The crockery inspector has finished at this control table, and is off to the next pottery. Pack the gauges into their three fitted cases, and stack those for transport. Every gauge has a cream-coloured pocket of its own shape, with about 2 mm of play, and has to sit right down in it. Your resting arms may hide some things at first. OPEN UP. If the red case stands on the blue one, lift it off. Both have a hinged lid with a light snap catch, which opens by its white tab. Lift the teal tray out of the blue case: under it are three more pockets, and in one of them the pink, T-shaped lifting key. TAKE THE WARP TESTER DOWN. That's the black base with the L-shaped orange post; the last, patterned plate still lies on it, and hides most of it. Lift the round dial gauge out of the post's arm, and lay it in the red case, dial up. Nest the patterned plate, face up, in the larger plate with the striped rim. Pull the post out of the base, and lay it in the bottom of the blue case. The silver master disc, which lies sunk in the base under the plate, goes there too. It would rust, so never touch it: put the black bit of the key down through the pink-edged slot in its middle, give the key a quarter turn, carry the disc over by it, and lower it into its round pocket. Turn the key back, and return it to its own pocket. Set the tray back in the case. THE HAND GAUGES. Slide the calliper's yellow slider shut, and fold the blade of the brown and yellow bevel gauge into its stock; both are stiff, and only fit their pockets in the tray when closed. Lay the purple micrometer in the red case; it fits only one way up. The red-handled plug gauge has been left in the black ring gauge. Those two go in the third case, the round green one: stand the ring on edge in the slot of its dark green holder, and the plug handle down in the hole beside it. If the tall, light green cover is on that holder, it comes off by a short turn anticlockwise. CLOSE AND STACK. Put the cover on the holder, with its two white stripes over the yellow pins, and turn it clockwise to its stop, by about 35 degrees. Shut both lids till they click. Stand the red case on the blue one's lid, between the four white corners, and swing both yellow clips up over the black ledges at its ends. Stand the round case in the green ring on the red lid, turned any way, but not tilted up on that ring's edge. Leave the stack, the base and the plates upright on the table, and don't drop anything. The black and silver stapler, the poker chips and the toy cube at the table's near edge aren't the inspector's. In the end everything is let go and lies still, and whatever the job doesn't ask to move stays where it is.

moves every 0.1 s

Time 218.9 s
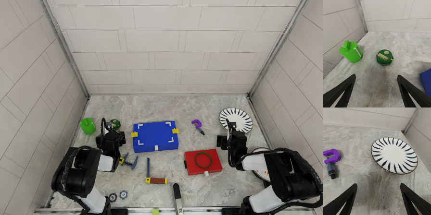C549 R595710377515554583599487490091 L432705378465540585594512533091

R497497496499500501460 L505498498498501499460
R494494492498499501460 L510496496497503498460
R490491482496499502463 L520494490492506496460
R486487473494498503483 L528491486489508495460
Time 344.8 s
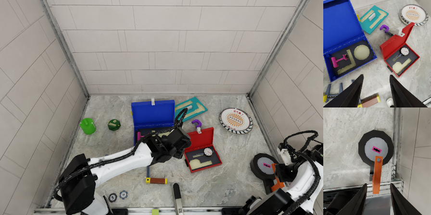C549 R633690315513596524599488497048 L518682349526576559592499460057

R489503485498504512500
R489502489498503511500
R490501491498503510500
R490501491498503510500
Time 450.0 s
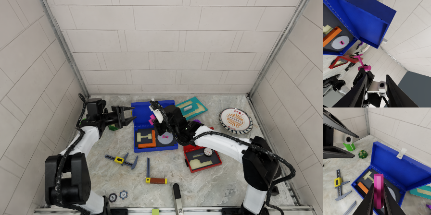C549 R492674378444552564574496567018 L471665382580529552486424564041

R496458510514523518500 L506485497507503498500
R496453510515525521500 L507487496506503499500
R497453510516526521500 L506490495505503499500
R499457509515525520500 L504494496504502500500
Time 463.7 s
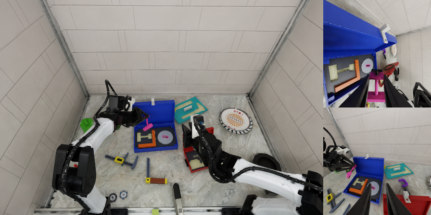C549 R529661362465519592594509533030 L483679385567559546568427495030

R501496498 L499533498507518525500
R501495499 L499532497507518524500
R501497500 L499531496506519523500
L499531495506519523500
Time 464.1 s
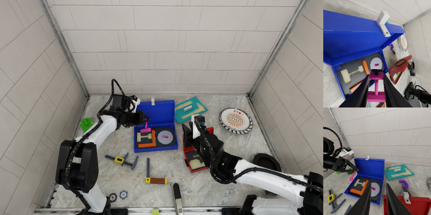C549 R529659361464516592593510534030 L483684384561567542579444475030

L498531496505520523500
L498531496505520522500
L498531496504521522500
L498531494503521522500
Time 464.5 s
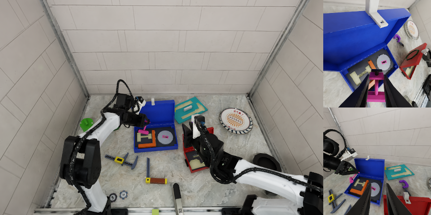C549 R529659361464516592593510534030 L483688385555574537581462455030

L499530494502522522500
L498530493502523521500
L498531493501523520500
L497532492501523520500
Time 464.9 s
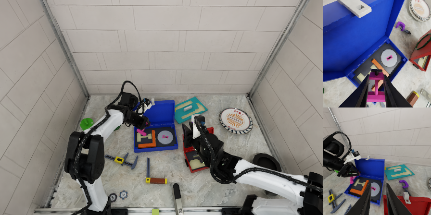C549 R529659361464516592593510534030 L483692385549581532575480436030

L497532491500524520500
L497530491500524520500
L497529491499524519500
L497530491499525519500
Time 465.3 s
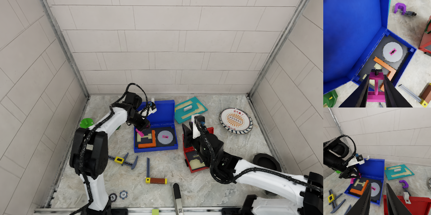C549 R529659361464516592593510534030 L484697385543586527560495420030

L496530490498525519500
L496531489497526518500
L496530488496526518500
L496530488496526517500
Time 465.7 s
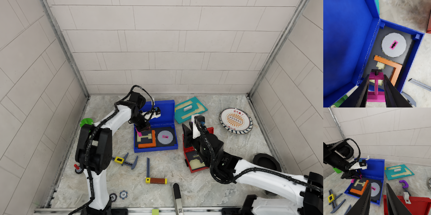C549 R529659361464516592593510534030 L484701385536591521539506408030

L496530487495526517500
L496530487495525516500
L496530488494523515500
L496529489494516512500
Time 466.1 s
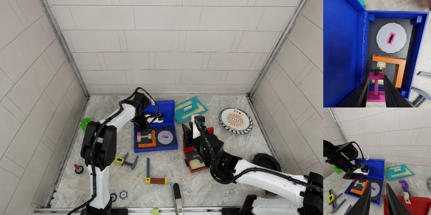C549 R529659361464517592593510534030 L485705385529594516517512402030

L497528490494510509500
L497526490494505506500
L497526490493502505500
L497528489492500504500
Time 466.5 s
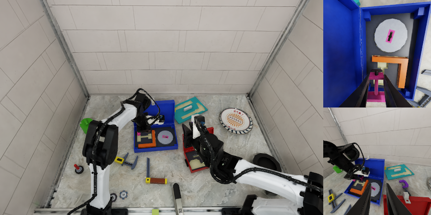C549 R529660361464517592593510534030 L485707385528595516511513401030

L497531488491500504500
L497531487491500504500
L496529486491500504500
L496526485491500504500
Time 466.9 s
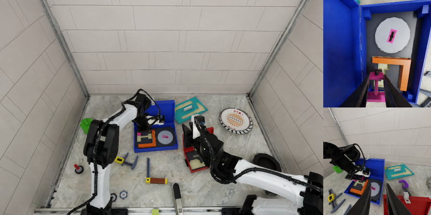C549 R529660361464517592593509534030 L485708386528595516511513401030

L496525485491500504500
L496525484491500504500
L496525484491500504500
L496522486492500504500
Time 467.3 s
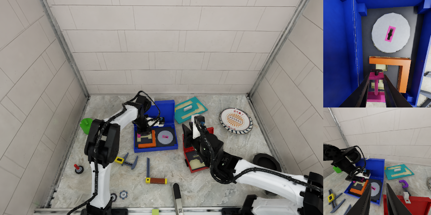C549 R529660361464517592593509534030 L484712384526596512511509401030

L497514490494500503500
L498505494497499502500
L498500496
L499499497
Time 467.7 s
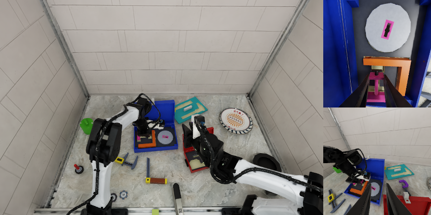C549 R529660361464517592593509534030 L484715382524597509510506401030

L499498498
L500497499
L500497500
L500497501
